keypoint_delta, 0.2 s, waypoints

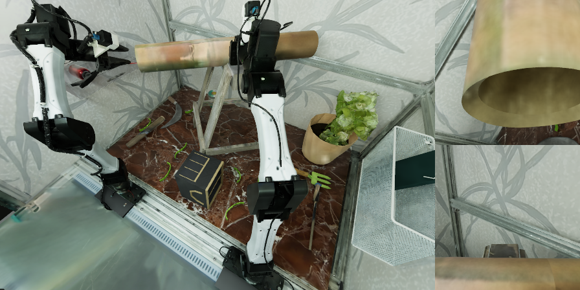R 70 250 608, -18 -1 98, 98 0 18, 21. L -312 314 637, 77 38 51, 15 68 -72, 38. Camera 782, 0 78 62, 100 0 0

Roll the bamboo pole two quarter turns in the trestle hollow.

R499500500505499502496499500 L500500499501495501502501495
